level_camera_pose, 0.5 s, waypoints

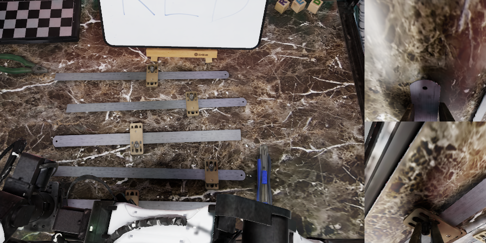R -102 816 101, 5 96 27, -63 -18 75, 8. L -273 823 124, 7 98 17, 2 -18 98, 27. Camera 839, 2 93 38, 100 -2 0
R474704275505596527437482575008 L432706281507598517502482598027

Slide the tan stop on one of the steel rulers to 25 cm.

R473704274504596527436482575000 L432706280506598516503484599000
